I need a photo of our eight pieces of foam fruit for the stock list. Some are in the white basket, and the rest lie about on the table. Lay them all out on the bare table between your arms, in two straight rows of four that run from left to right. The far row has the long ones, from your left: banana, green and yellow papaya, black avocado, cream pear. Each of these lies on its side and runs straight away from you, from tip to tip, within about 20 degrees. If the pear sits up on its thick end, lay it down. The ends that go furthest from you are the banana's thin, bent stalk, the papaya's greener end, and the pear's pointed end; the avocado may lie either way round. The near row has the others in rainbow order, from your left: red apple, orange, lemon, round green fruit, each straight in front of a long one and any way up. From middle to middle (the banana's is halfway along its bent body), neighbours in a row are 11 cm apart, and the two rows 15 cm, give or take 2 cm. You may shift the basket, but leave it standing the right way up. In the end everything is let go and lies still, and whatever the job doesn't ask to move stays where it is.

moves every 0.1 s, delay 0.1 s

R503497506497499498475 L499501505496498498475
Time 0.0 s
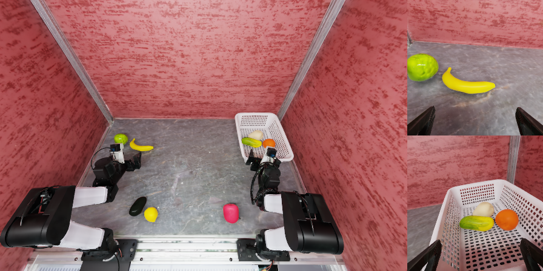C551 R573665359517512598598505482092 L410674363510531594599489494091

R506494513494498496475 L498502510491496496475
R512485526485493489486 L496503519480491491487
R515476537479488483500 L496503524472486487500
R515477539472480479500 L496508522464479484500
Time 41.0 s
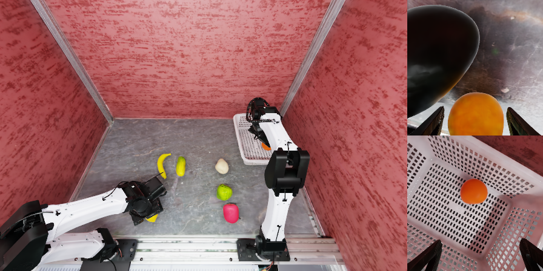C551 R584665379544588520553492416090 L444697295501600500587499549068

R514534522508503503500 L500500500500500500494
R504528518506501502500 L500500500500500500494
R502514515506500502500 L500500500500500500494
R502506512506500502500 L500500500500500500494
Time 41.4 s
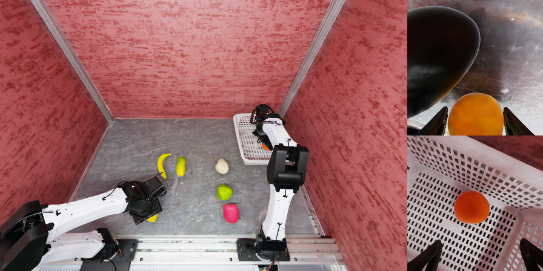C551 R590676383544587520549495413090 L444697295501600500587499550060

R501502508504500502500 L500500500500500500494
R500501506503500502500 L500500500500500500494
R500500506503500502500 L500500500500500500494
R500500505503500502500 L500500500500500500494
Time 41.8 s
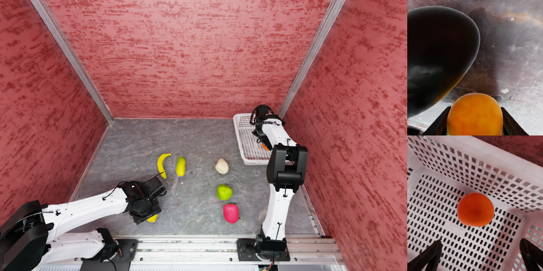C551 R590677384544587522549497413090 L444697295501600500587499550051

R499500505 L500500500500500500494
R500501503 L500500500500500500494
L500500500500500500494
L500500500500500500494
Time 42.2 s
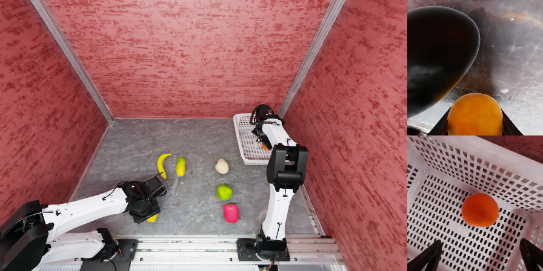C551 R590677385543587524550500413090 L444697295501600500587499550044

L500500500500500500494
R501501498 L500500500500500500495
L500500500500500500507
hold
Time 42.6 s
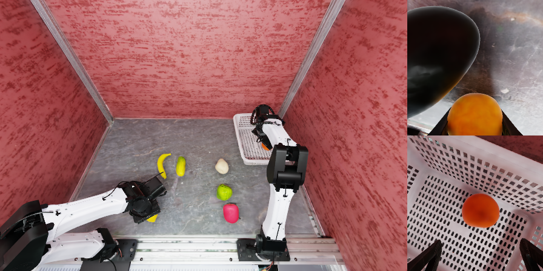C551 R590677385543587524550500413090 L444697295501600500587499550044

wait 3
L500495500
L500491500
L502476500
L504462502
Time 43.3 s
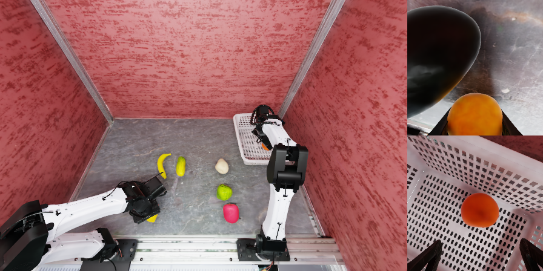C551 R590677385543587524550500413090 L444697295500600500587500550044

L528461512
L547469519
L563482523
L569489525
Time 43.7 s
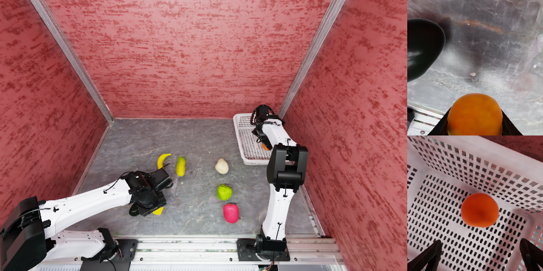C551 R590677385543587524550500413090 L455686301502600501587497550044

L571490526
L572490526
L571491526499499500500
L569494525
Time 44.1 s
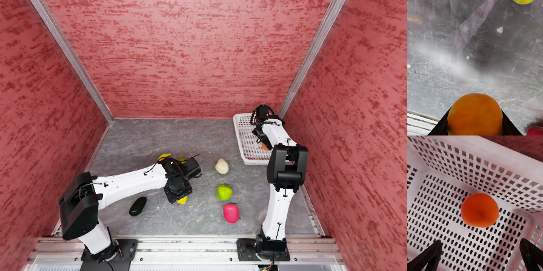C551 R590677385543587524550500413090 L480684312503600501587497550044

L553505518498500502500
L539517510497500503500
L515528499497501505500
L504532495497501504500
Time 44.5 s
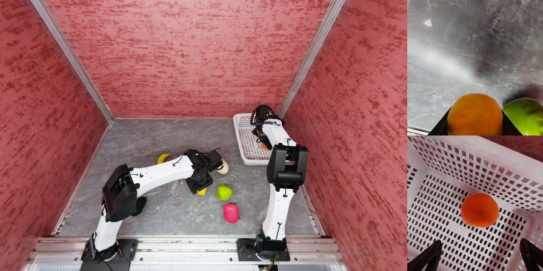C551 R590677385543587524550500413090 L499687321504600502586496550044

L501526494
L502522496
L504516497
L504513497
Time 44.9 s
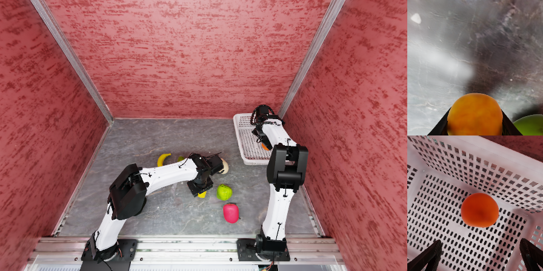C551 R590677385543587524550500413090 L499694320501600500586499550044

L504509497
L503507496
L502506495
L501506495
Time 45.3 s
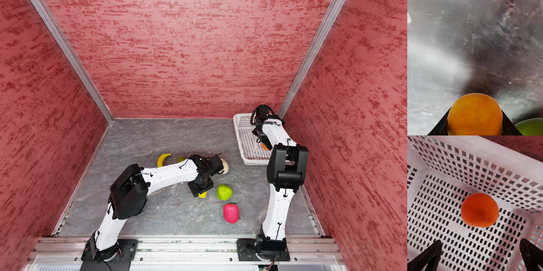C551 R590677385543587524550500413090 L500695321502600501586498550044

L501506495
L501506495
L500505495499501501540
L500503496499500501540
L500501498499500500523
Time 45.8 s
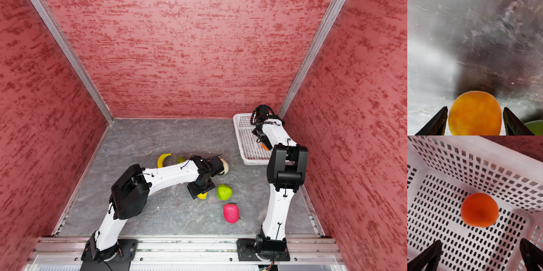C551 R590677385543587524550500413090 L500696320501600500587499550072

hold
hold
hold
hold
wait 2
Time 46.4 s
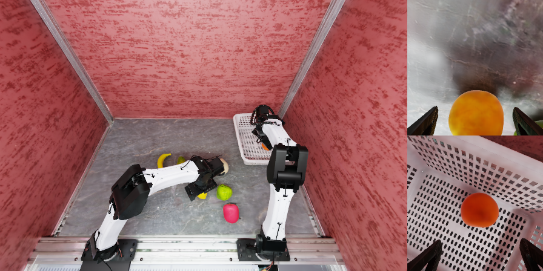C551 R590677385543587524550500413090 L500697320501600500587499550084

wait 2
R503506503 L500495500
R507513505 L500491500
R513527509500500499500 L499475500
R519540513 L499460501
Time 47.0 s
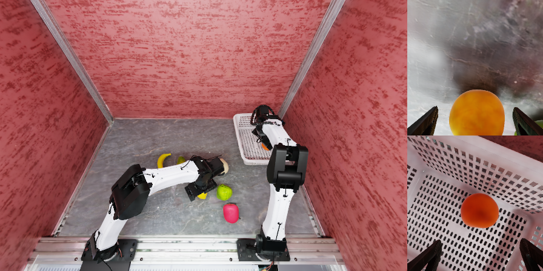C551 R591678385543587524549500413090 L500696319501600499587499550084

R520546515 L489445505501502500507
R519547514498498499500 L475436507502503500507
R513537513499497499500 L449443512502508501500
R509527513500497500500 L430449521504511500500
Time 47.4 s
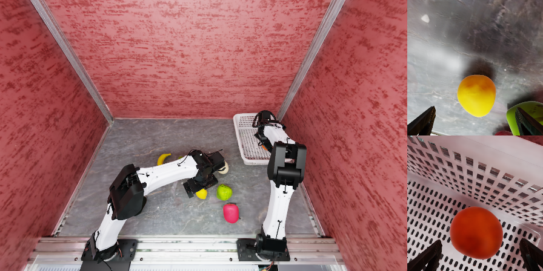C551 R597688387544587523547499412090 L498686320501600499588500548090

R505520511500497500495 L418460526505515500500
R503517509500497500495 L416470527505518501500
R502515507499497500494 L420475527506522501500
R501513506499497501494 L423477526507525501500
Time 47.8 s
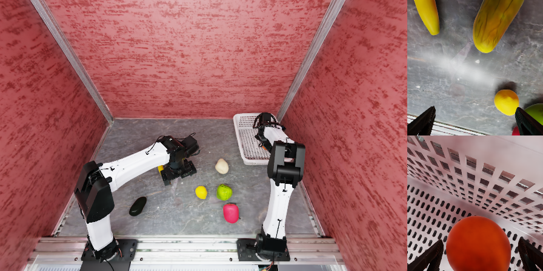C551 R598691389544586524548499412086 L473675329501600500591499541090

R501513504499498501494 L423476526508526502500
R501513504499498501494 L424475527509527502500
R501513504499498501494 L424475528509526502500
R500512503498498501494 L423476526508526502500
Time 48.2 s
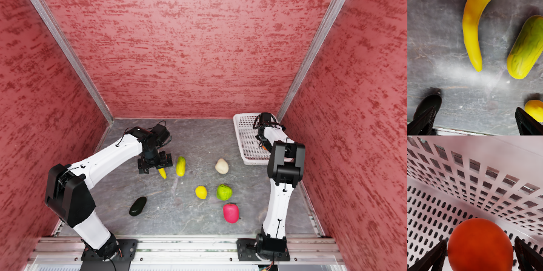C551 R599692390545586524548500413077 L447670338501600504597498525090

R499508503499498501494 L429478523506524503500
R499501503500499501494 L437478519506522503500
R499496504502499500494 L457478515506518502500
R500495503502500500494 L472480512506515501500
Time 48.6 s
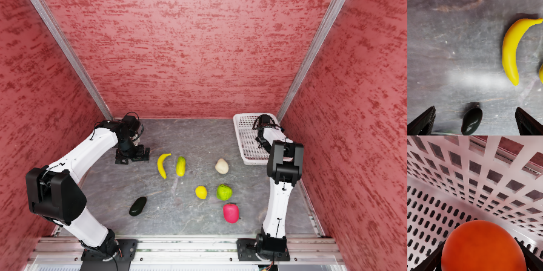C551 R599696390543587523550498413069 L423667346500600506599499511090

R500495502501500500494 L487485507505511501500
R500496501501500500494 L494488504504507501500
R500496501501500500494 L498490503503505500500
R500497500501500500494 L498490504504503500500
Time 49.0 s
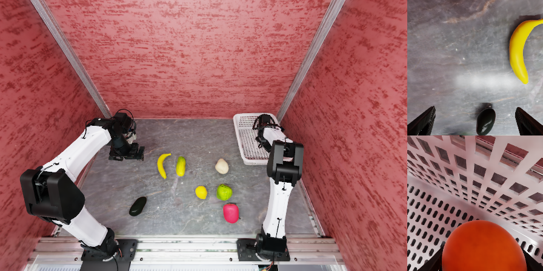C551 R599696390543587524550499413062 L419665347500600508600500502090

R500497500500500500494 L498490504504502500500
R500497500500500500495 L499490505504501500500
R500497500500500500495 L499490504504501500500
R500498500500501500507 L499492503503500500500
